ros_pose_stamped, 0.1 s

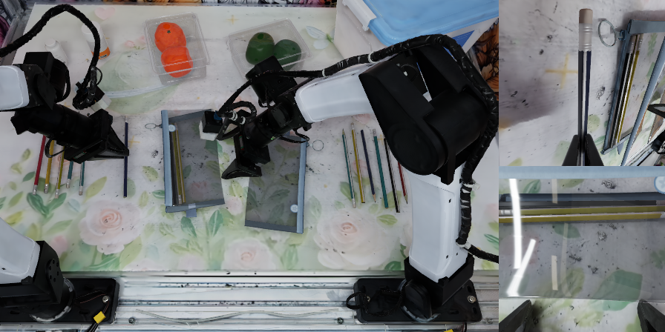R 287 28 14, -9 69 -72, 99 14 0, 90. L 276 230 43, 7 -55 -83, 12 -82 56, 6. Camera -119 -8 704, 48 -2 -88, 0 -100 2
right_pose: {position: {x: 0.2868, y: 0.0282, z: 0.0142}, orientation: {x: -0.609, y: -0.699, z: -0.247, w: 0.282}}
right_gripper: {position: 0.0897}
left_pose: {position: {x: 0.2756, y: 0.2300, z: 0.0434}, orientation: {x: 0.954, y: 0.067, z: 0.017, w: 0.291}}
left_gripper: {position: 0.0060}

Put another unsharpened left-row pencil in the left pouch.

right_pose: {position: {x: 0.2867, y: 0.0282, z: 0.0142}, orientation: {x: -0.609, y: -0.699, z: -0.247, w: 0.283}}
right_gripper: {position: 0.0896}
left_pose: {position: {x: 0.2801, y: 0.1940, z: 0.0576}, orientation: {x: 0.885, y: 0.054, z: 0.068, w: 0.458}}
left_gripper: {position: 0.0000}
